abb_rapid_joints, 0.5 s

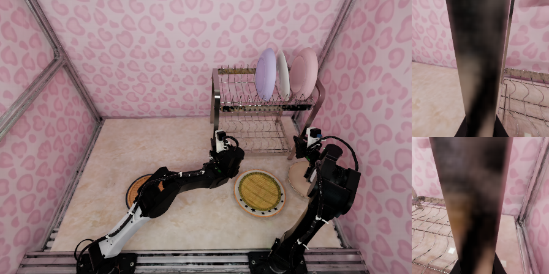R joints -35 112 52 52 -48 -5, 467 -471 149, 96 25 -10, 25 -97 -1, 21. L joints -57 144 110 20 -74 -14, 460 -92 146, 94 32 -8, 32 -95 -1, 21. Camera -130 -52 873, 64 0 -77, -1 -100 -1
T_ROB_R: MoveAbsJ [-34.6,112.2,52.2,52.3,-47.7,-5.0], vmax, fine, tool0;
T_ROB_R: g_MoveTo 20.9;
T_ROB_L: MoveAbsJ [-56.5,144.0,109.8,19.7,-74.4,-13.7], vmax, fine, tool0;
T_ROB_L: g_MoveTo 21.1;

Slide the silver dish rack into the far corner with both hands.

T_ROB_R: MoveAbsJ [-35.5,113.6,54.1,53.0,-47.9,-4.5], vmax, fine, tool0;
T_ROB_R: g_MoveTo 0.0;
T_ROB_L: MoveAbsJ [-56.4,145.0,111.5,20.6,-70.0,-12.2], vmax, fine, tool0;
T_ROB_L: g_MoveTo 0.0;
